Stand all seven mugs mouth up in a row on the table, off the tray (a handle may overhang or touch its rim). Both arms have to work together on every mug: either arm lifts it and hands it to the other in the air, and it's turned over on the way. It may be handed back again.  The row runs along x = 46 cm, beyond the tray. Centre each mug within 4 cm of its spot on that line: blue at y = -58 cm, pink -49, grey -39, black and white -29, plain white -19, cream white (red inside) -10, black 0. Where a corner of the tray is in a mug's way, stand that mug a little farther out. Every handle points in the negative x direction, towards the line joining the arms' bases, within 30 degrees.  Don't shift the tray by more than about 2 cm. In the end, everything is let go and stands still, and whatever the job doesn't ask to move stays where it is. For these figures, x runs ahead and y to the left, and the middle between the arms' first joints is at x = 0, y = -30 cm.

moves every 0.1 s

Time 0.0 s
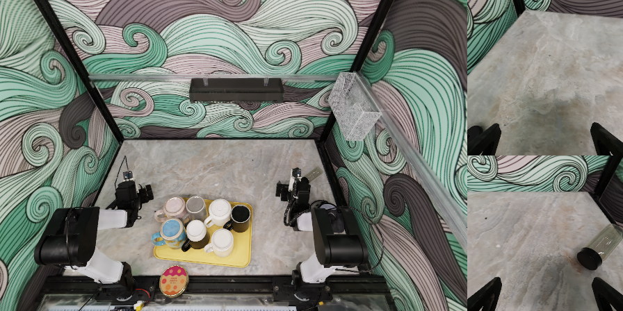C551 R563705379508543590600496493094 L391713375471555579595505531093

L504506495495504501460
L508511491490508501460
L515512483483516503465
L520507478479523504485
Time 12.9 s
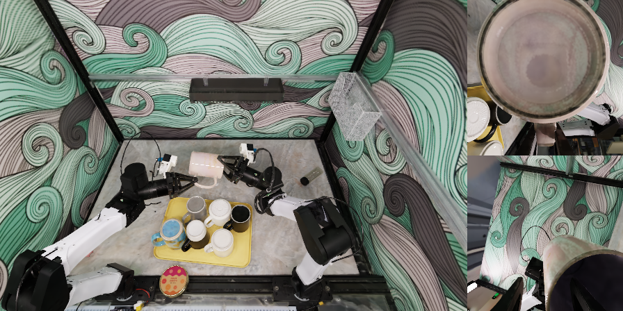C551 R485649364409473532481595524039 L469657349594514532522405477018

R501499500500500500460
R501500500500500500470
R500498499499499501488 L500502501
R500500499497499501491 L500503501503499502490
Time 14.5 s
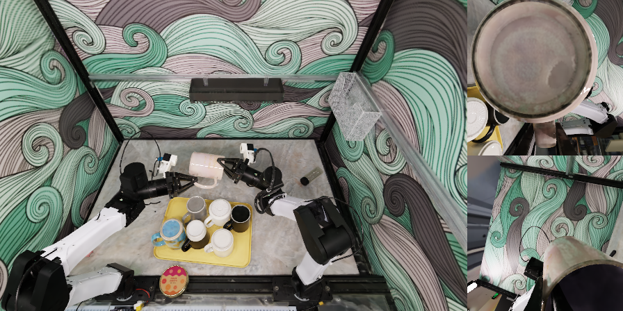C551 R485650365409475533480596519008 L469656350594512533523407471030

L500503501500499500518
R501489495514502500492 L501507495487502497500
R501486493519502499492 L502506494483502496500
R501485493519502499492 L502506494482502496500
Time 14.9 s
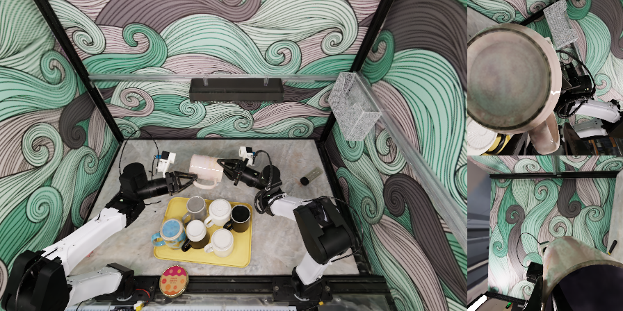C551 R485653366409478535480598508008 L468656351593512536526411463039

R501485493519502499492 L502506495483502496500
R501486493518502499492 L501505495483501496500
R504486491517500500492 L500506492483503496500
R508487489515499501492 L498507489484504497500
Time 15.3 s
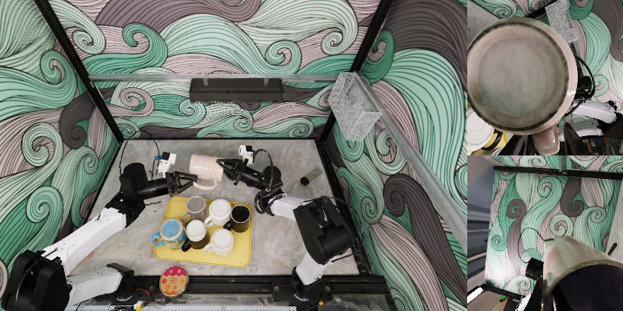C551 R485651364408475531480597517008 L469656350593512533524408468039

R518504498509501496492 L488507484486505498500
R527522507503504490492 L479506480488506499500
R531533521499508483492 L468511480491503503500
R530538529497510478492 L465517480495502507500
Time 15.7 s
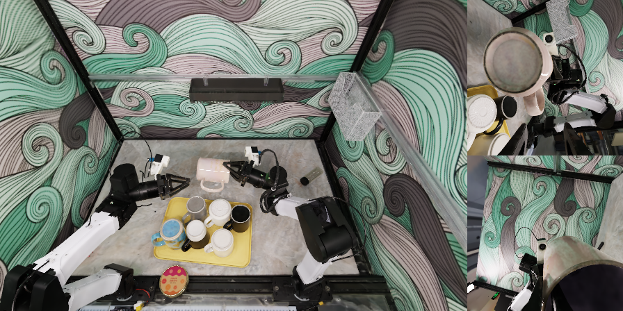C551 R492657366407483533489598518008 L461656346594514532524408469039

R523533528497509474492 L470523479499503512500
R518527526498508472492 L477527479501504515500
R515520523500506471492 L484526477503507518500
R516518519500505469492 L486522476506508519500
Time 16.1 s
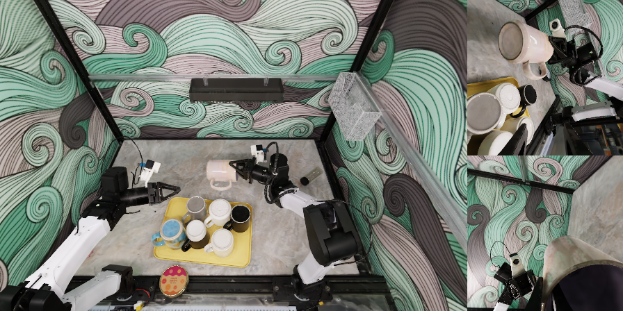C551 R496666375408508539514598513008 L453662341591526532538416461039

R518522516498505467492 L486520474507510521500
R521525513497504466492 L485522472507511522500
R524525509496503464492 L483524471506511524500
R526525507494502462492 L481527470506512526500
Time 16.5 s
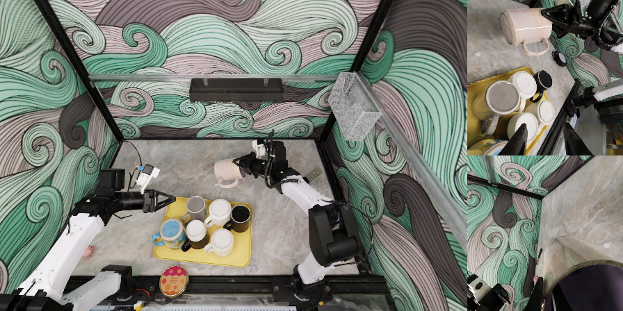C551 R501671381418535544544589510008 L449666335587542527549433444039

R528527508492501460492 L477528469505513528500
R530531509490501458492 L474528469504515530500
R532535507488500457492 L469527469504516532500
R534534504487500456492 L465526468504518533500
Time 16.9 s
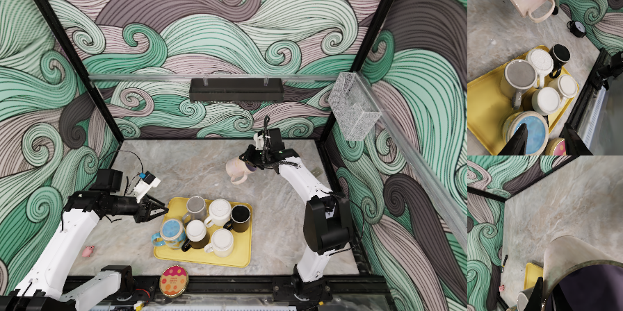C551 R508675389439564546574568503008 L442672329575562523556459428039

R535530501486499455492 L460525468503519534500
R534526499486498455492 L458523468502520535500
R534524497486497455492 L456521468501521535500
R536523496486497455492 L456520468500521535500
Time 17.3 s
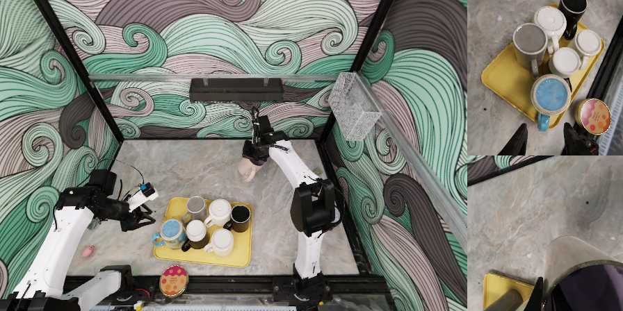C551 R514680396469585542594535498008 L430677323554582518549487414039

R529524500489497460492 L460519473500518531500
R521523505493496466492 L465518478500516528500
R516532499493496475492 L478521484498510520500
R513539493493496482492 L489526488496504513500
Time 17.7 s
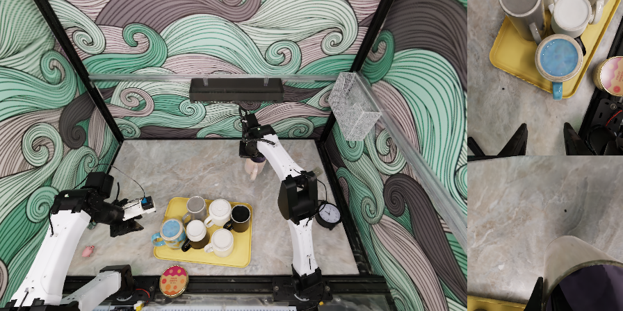C551 R515687402491591540599511498008 L421682319535592518533506406039

R515540483491497487492 L498530486492501507500
R516541479490497489492 L502528486490499503500
R514528481491497490492 L501518489491497502500
R512513485494497492492 L500511491492495501500
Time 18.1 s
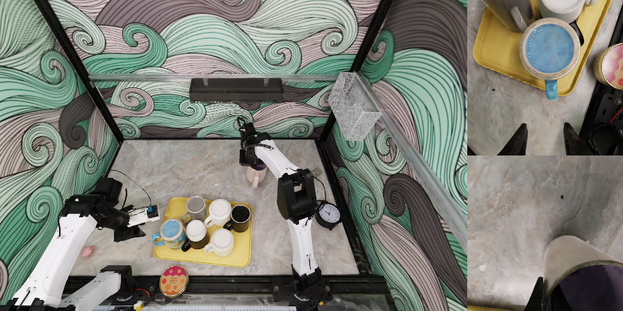C551 R517698399495594535600506498008 L421688317531594514527505404039

R510503490496497493492 L499506492493494500500
R511504488495497493492 L499505491492494500500
R511504486494498492492 L499505490492494500500
R512505485494498492492 L499505490491494500500
